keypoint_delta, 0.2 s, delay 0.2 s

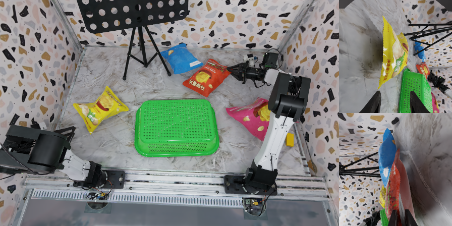R 296 771 662, -85 28 44, 27 96 -9, 9. L -395 736 312, 38 36 85, 47 -87 16, 42. Camera 851, 0 88 48, 100 0 0

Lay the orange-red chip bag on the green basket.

R501477504505507507504498510 L500500500498504499502496501
